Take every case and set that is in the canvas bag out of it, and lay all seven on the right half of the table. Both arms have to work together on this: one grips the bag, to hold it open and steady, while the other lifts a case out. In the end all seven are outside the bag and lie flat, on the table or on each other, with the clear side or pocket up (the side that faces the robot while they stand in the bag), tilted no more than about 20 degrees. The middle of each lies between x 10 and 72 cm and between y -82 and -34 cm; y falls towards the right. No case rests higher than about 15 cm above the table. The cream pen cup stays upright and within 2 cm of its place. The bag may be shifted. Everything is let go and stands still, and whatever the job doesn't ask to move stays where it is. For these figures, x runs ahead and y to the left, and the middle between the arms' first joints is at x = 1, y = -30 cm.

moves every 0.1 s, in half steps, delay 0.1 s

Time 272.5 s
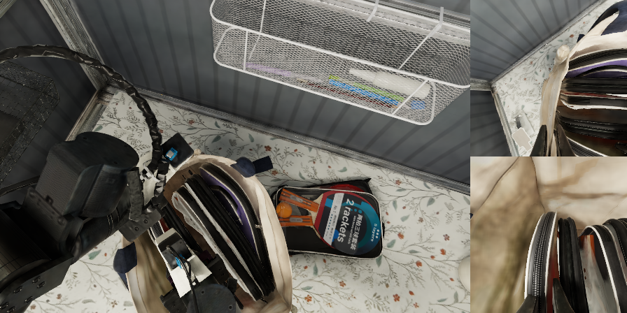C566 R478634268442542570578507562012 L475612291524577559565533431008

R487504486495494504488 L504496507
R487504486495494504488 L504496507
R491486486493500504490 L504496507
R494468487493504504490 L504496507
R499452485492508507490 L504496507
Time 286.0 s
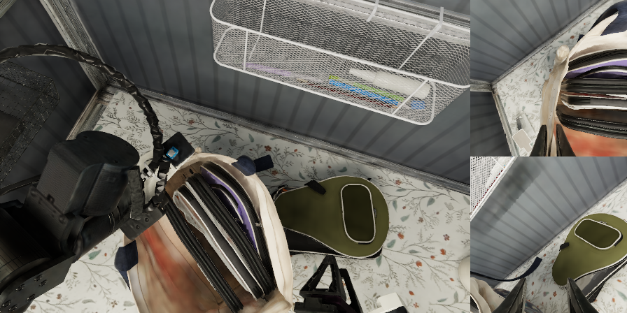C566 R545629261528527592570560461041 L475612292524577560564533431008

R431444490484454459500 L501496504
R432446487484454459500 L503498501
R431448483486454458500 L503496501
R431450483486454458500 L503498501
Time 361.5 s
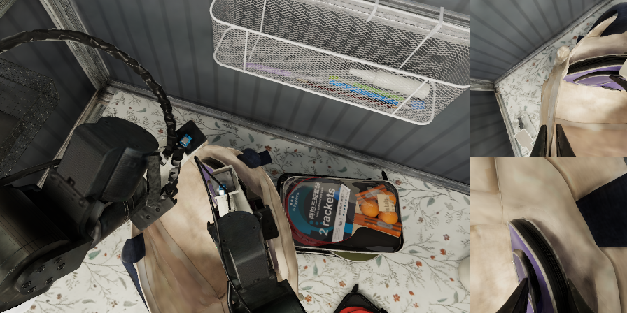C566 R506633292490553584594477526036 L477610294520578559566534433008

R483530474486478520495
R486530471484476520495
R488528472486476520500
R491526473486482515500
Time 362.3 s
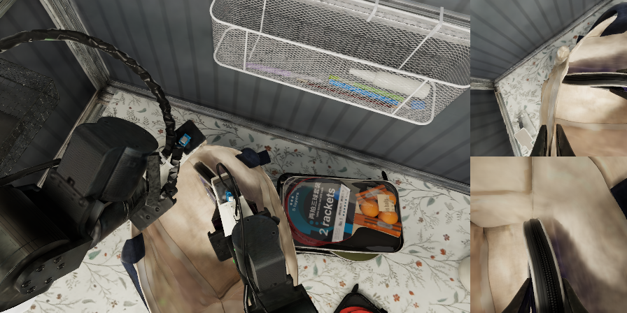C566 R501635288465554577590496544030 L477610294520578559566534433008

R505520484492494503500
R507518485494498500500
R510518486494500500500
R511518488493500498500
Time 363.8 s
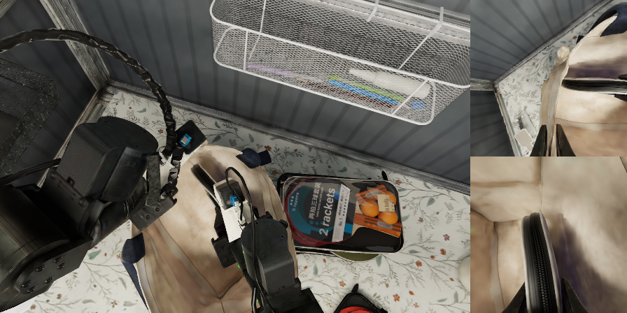C566 R501636286461555574588500547030 L477610294521578559565534432008

R502506499
R502506499
R502506499
R502506499
R500506500
R500506500
R500506500
R500506500
R500506500
R500506500
R500506500497498499470
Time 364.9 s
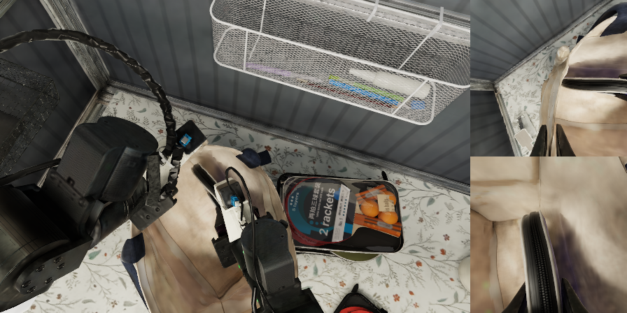C566 R501636286462555574589499546030 L477610294521578559565534432008

R500506500497498499470
R500506500497500499487
R497506499498500501490
R497506499498500501490
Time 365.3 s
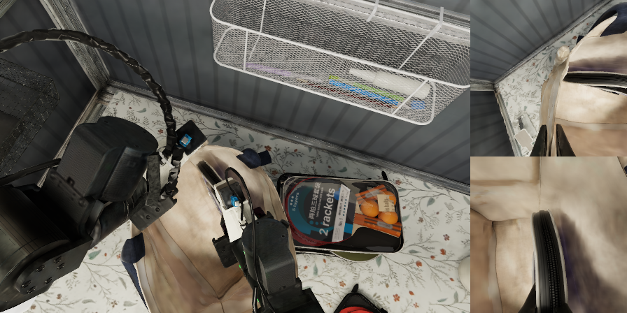C566 R501636286462555575589498546011 L477610294521578559565534432008

R497506499498500501490
R494490494497500503490
R489474491496500506490
R485458488494500508490
R481444487495498510490
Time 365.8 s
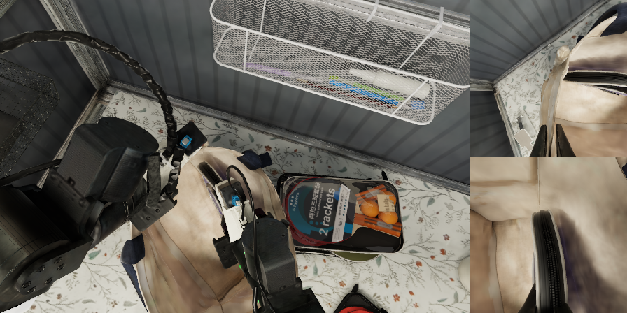C566 R502636285463558573589501545011 L478611293521579558564533431008

R477426489499498517490 L496496508
R472408486501496523490 L495496510
R469390483502494531490 L491494511
R464378481502494537490 L489494512505494502493
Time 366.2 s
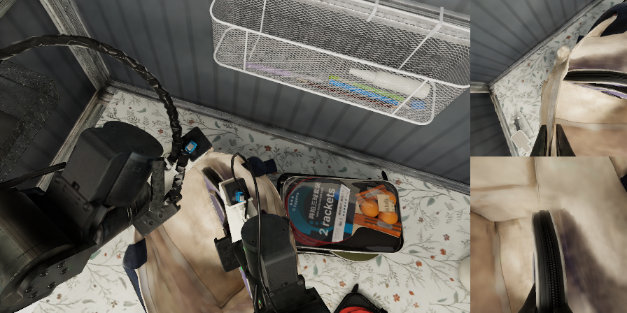C566 R503633283464562569591506542011 L479611292523579557563532429008

R471374478500492544490 L489494512505494502493
R480372477498492549490 L491494511
R495366479499492553490 L496496508
R506362481500492555490 L498498507
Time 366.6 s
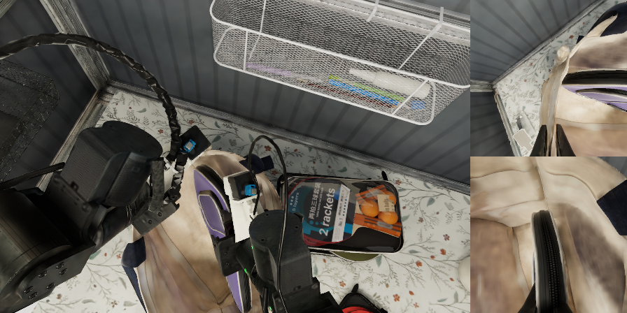C566 R502623281455561565589524539011 L478610293521578559564535431008

R515358482502490550490 L499502504
R519348483505488547490 L498508501
R521344482510484543490 L498512501
R525356479510482543490 L497514499495502504493
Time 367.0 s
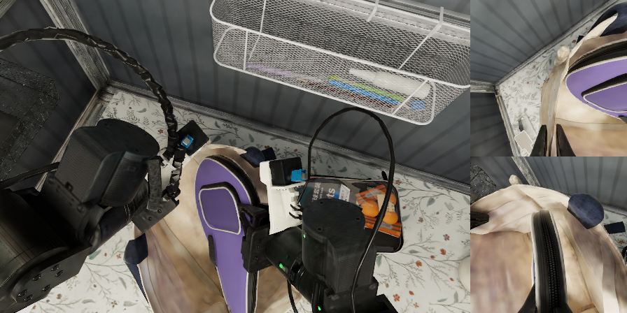C566 R510609281446555564584542535011 L479608294522576561566535433008

R530368477510482543490 L497514497493502504493
R533368480513482544490 L500514494493504504493
R545364483517484545490 L502516493493504504493
R558358484522488547490 L499522492491504505493
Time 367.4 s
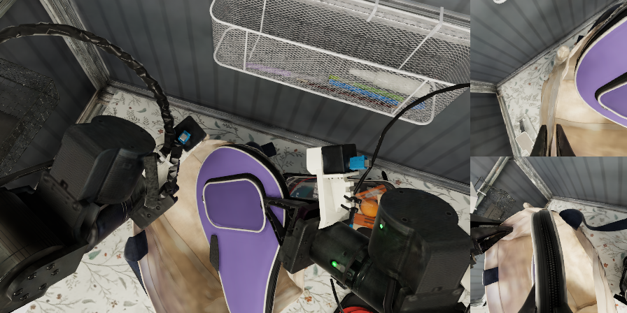C566 R518599279435547560573560533011 L478607295522575562567535434008

R540376488529490535490 L501524489491504505493
R515394493531490523490 L506522485491506503493
R489400493536490513490 L511518483490506501493
R480402492539488508490 L513508483493506498493
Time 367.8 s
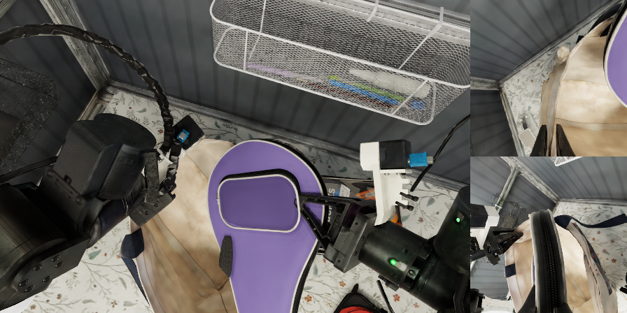C566 R526596279431542559566570527011 L476609296519576562566537435008

R480404492541488507490 L510508486493504498493
R481404494542488505490 L508506491
R484410495540490505490 L506504494
R488416496537494502490 L506500498
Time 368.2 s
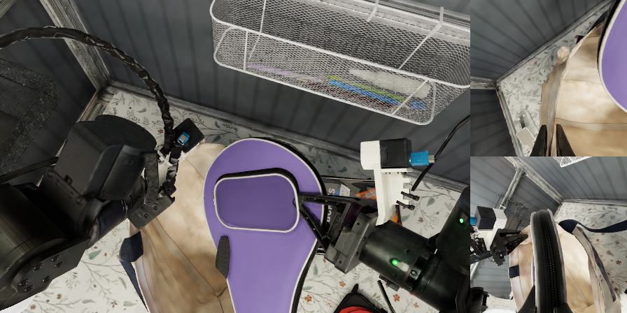C566 R525593279429538559564570532011 L476610294519578559565535433008

R490432497530496502490 L504498501
R495446498523498500490 L505498502
R498462501517500501490 L505496502
R501482504510502499490 L503496503
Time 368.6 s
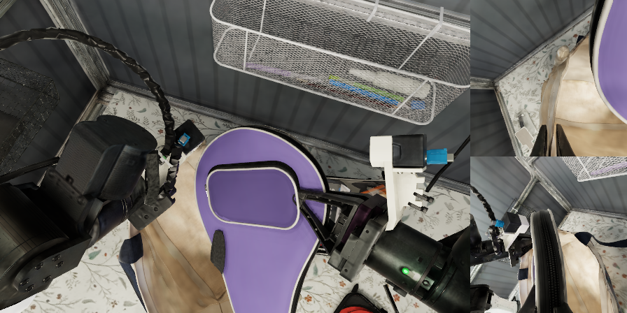C566 R524585278427531561562567541011 L477610294520578559565534432008

R502498506 L503496501
R502508506 L503496501
R502514506
R504514505
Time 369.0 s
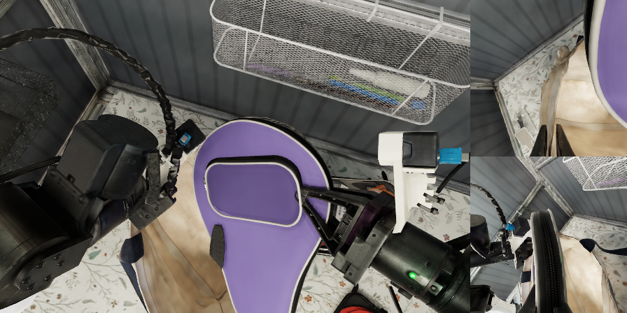C566 R523582277427528562562565544011 L477610294520579559565534432008

R504514505
R504512505 L499496503
R503510503 L499496503
R501508502
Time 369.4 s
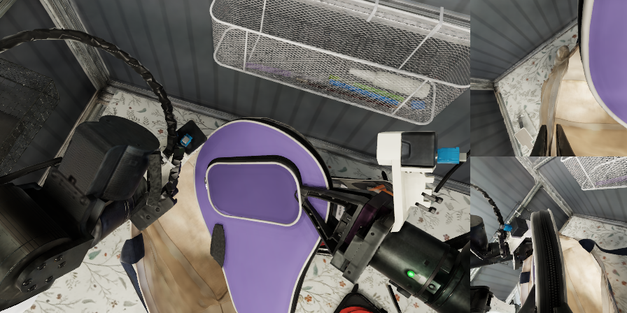C566 R524583278427528562562565543011 L477610294520579559565534432008

R501508502
hold
hold
hold
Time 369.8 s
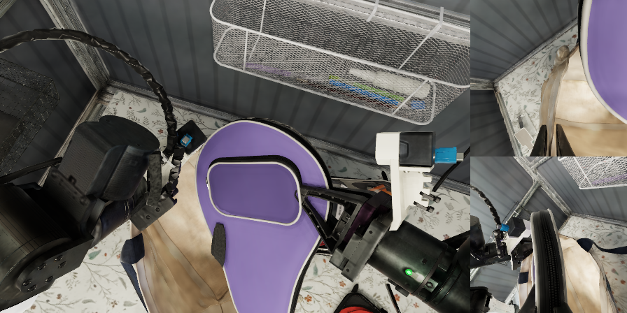C566 R524584278428529562563566542011 L477610294520579559565534432008

R528496488498502507490
R557494481496506514490
R579484471497508522490
R570468476503506520490
R562468470505506520490
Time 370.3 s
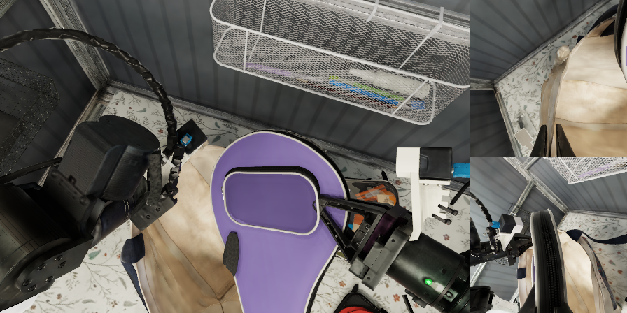C566 R535587275430529565561572534011 L477610294520578559565534432008

R555482464503504520490
R561502456497506522490
R554496467499506517490
R555496469503506516490
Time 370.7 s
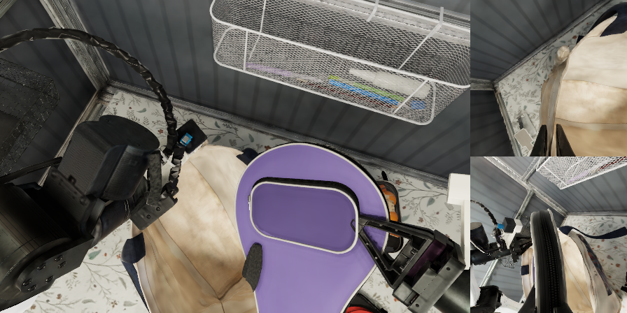C566 R544588269432525569557578528011 L478610294520578559565534432008

R553504463503506516490
R559518455499508517490
R552506466501508515490
R548504467503508514490
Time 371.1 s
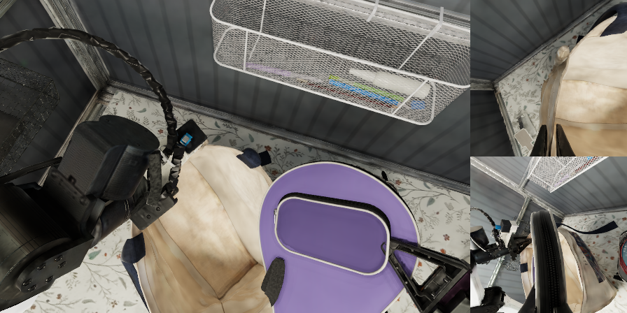C566 R553593263435522573553582522011 L478610294520578559565534432008

R548512462503508514490
R556526453499510517490
R547516465501508515490
R543516466501508515490
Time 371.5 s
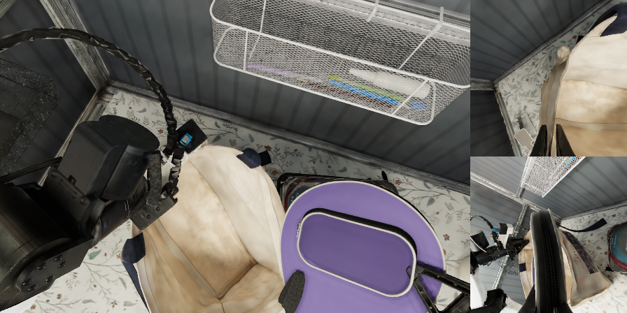C566 R562598257440520578549586516011 L478610294520578559565534432008

R542520462501508515490
R549534452499510515490
R542522462500508513490
R538524464500508513490 L498502501
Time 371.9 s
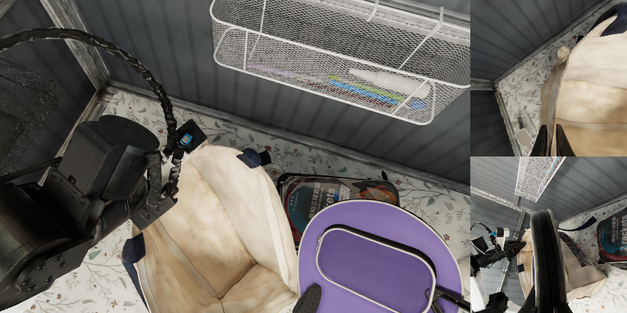C566 R568603251444518581545589512011 L478610294520578559565534432008

R536532462500508513490 L497504503
R541546452499510515490 L495506504
R535532465500508513490 L494506502497502499493
R528534465501506510490 L491506503
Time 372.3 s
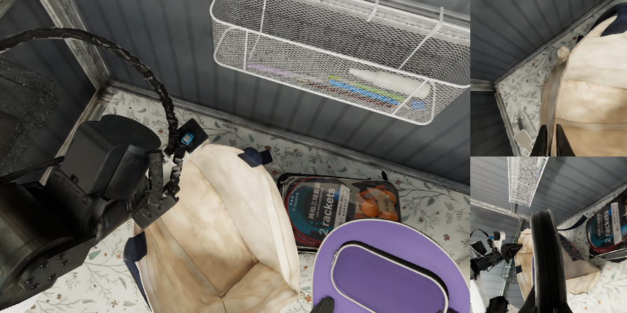C566 R576612244450517585539592505011 L478611295521578559565534432008

R528538463501506510490 L485508505497502499493
R531554454498510513490 L484512508495502498493
R526540464499506511490 L484508503
R520540466499506511490 L485508505496504499493
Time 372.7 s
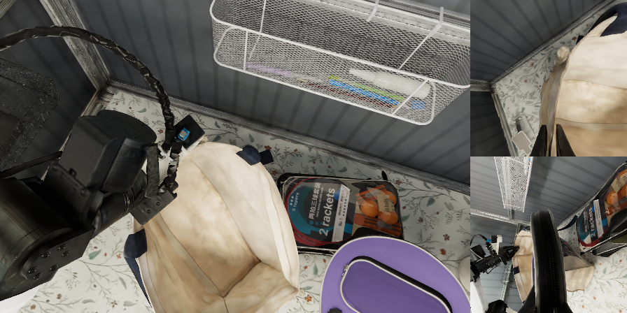C566 R580621237455516588535594500011 L477612297522579558567531432008

R519544464501506510490 L482512508495504498493
R521558455499508511490 L480516511494504496493
R516546465499506511490 L484514508495504498493
R514544468501506508490 L483512506497506497493
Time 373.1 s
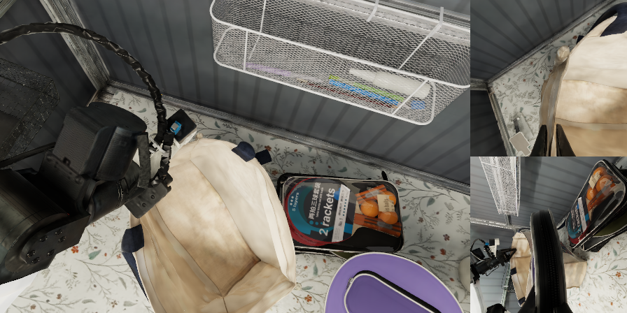C566 R583629232460516590530595497011 L475614299523579556568528432008

R514548466501506508490 L482514508496506495493
R517562458499508511490 L477520512494506494493
R512548466501506510490 L480514509494506496493
R511550469501504508490 L482514508495506498493
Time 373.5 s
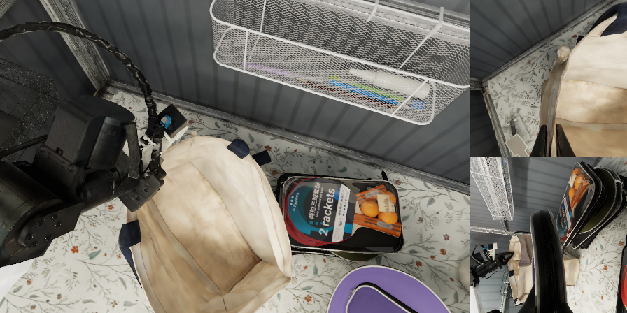C566 R586640226466516593525597492011 L472617301526580553569523431008

R508552468503504508490 L482516510494506496493
R512566462501508510490 L481524513494506494493
R509556470501504508490 L484522510494506494493
R507560477501504508490 L485522507494508494493
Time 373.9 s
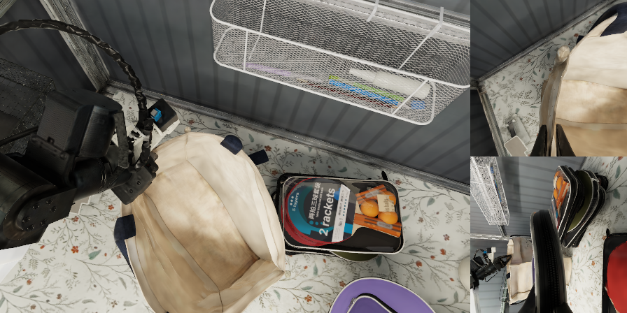C566 R587650220471516594519597489011 L469620304529581551570518431008

R507560477502502506490 L487520506494508496493
R507578470503504508490 L484522510494508494493
R505560477502502506490 L485520505494506496493
R502556487 L484526508492506494493
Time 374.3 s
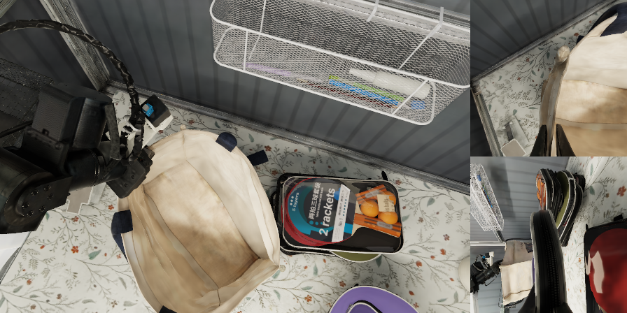C566 R588662216475517595513598486011 L467623306531581549570515430008

R502550493508496497490 L486530509491508492493
R502558493506498500490 L485532511491508492493
R500538494506498500490 L492528507491508492493
R499522498509496495490 L495530504491508492493
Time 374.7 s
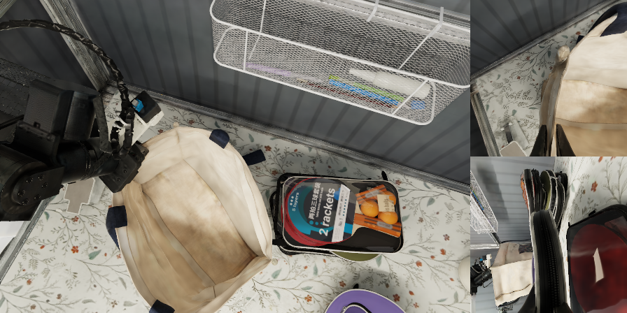C566 R588672215475518595512598485011 L463625309534581548571512430008

R502516499509496495490 L499534504489508493493
R499526496506496500490 L497538503489508493493
R494528496503496503490 L495536504489508493493
R494516496503496503490 L497538503490508495493
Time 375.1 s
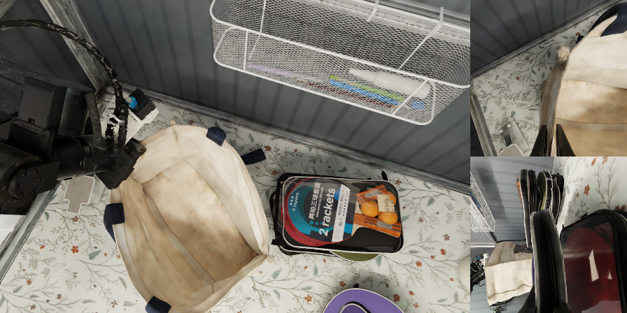C566 R589675216476517596516598487011 L462627310536581546571508430008

R496506495505496502490 L499536503490508495493
R494502496503496503490 L499538504489508493493
R492504494502496506490 L501538502488506496493
R491506492501496508490 L499540503488506496493
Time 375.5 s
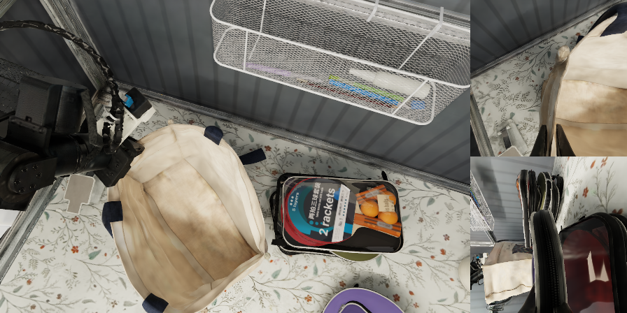C566 R590675216476516596518598488011 L461628311538581546571506430008

R491506492501496508490 L499540503488506496493
R492506494501498508490 L502534499488508496493
R492504496500498506490 L501532497489506498493
R495502498 L504530494490506497493
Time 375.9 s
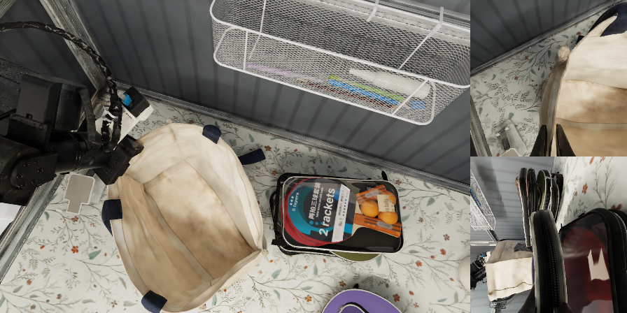C566 R588676215474515595515598489011 L460630312539581544571505430008

L504524494490506497493
L504524492491506499493
L502522493491506499493
L502522493493506498493
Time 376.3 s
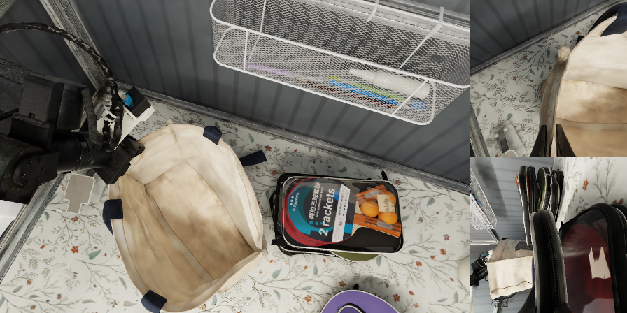C566 R588676215474514595515598489011 L461630312540581543570504429008

L500520494493504498493
L500514494494502500493
L501504497
hold
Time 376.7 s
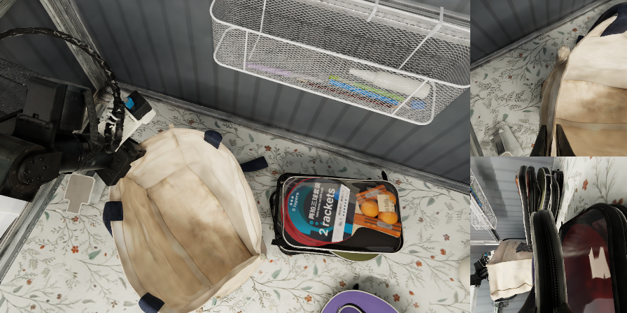C566 R588676215474514595515598489011 L461633311541582540569501428008

hold
hold
L500496500
L500496500
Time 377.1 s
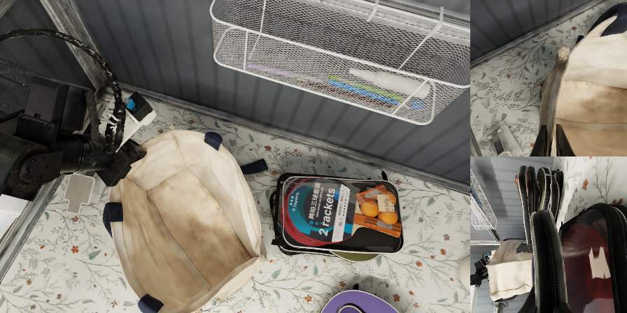C566 R588676215474514595514598489011 L461633311541582539569500427008

L501494502
L499494503
L499494503
hold
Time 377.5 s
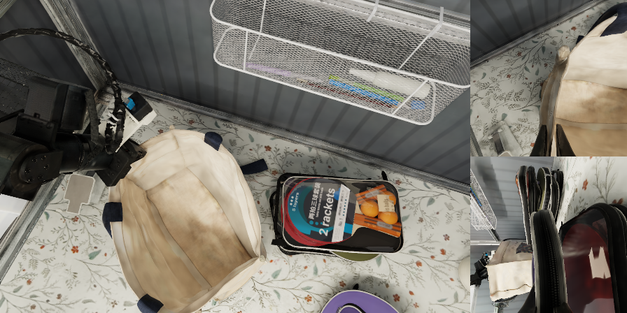C566 R588676215474514595514598489011 L461633311541582539569500427008

hold
hold
hold
hold
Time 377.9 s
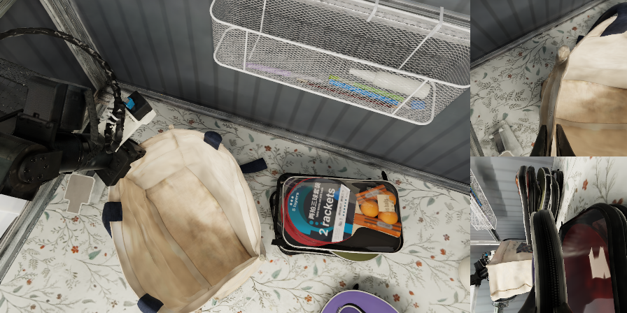C566 R588676215474514595514598489011 L461633311541582540569501428008

hold
R503500501500500500526 L500500500502500499533
R503500501499500498526 L500500500502500499533
R503500501499500498519 L500500500500500500523
hold
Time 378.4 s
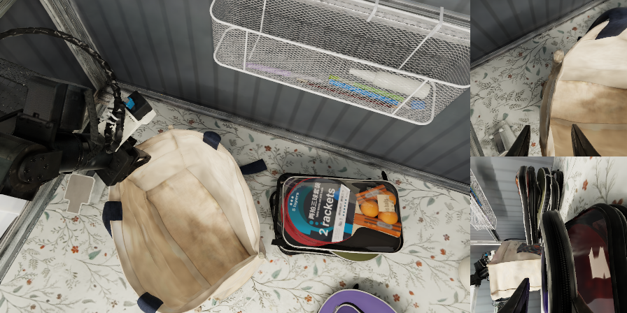C566 R588676215474514595515598489035 L461633311541582540569501428039

hold
hold
R504500492499500496500 L493480492
R505498484496500493500 L483458482
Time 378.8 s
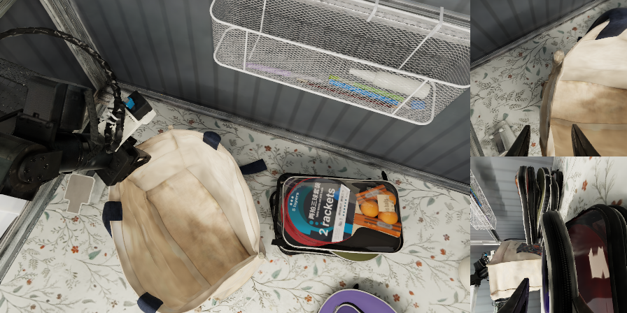C566 R589676215474515595515598489035 L461633311541582540569501428039

R505496477494500489500 L477436476
R500498475492498490500 L471430470
R493506473489498493500 L458440464
R490512470489496498500 L450456458491502503500
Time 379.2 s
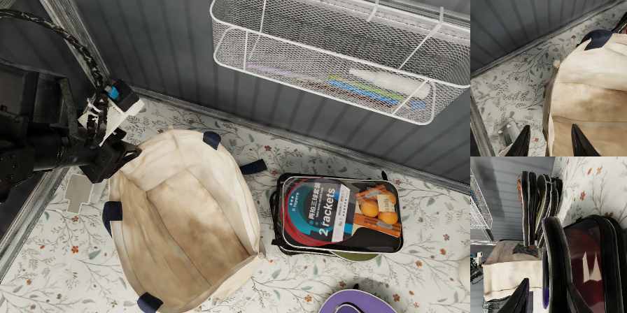C566 R592674212477519595523596487035 L458618309542579545570504428039

R488510466488496496500 L440470453487502505500
R492506463487498492500 L433474451489502504500
R486504471488498496500 L450492460486504503500
R484502472487496494500 L473504469488504502500
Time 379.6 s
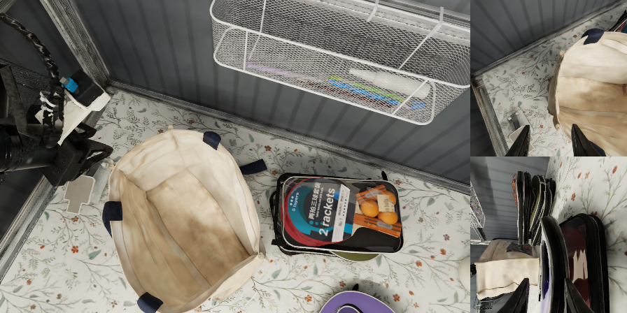C566 R593674207478525594528594482035 L448612305540581544571503429039

R487504468487496494500 L492500475492506501500
R493476467489496493500 L501506483494506500500
R491454467490496497500 L500504487496504499500
R485442474494496500500 L501504491
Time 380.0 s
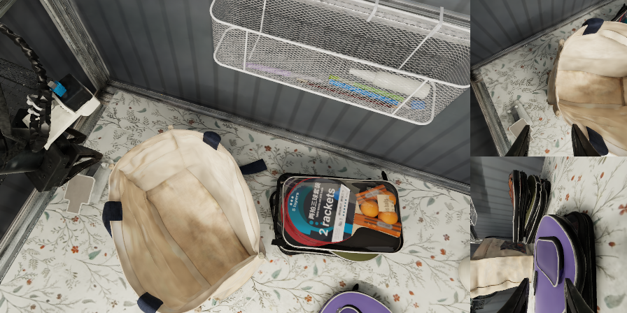C566 R595672203480530593534591478035 L447612303540581542570502428039

R476462481496496506500 L499504492
R471470489496496512500 L499504492
R474474492494496515500 L498504494
R484466495497498510500 L499502496
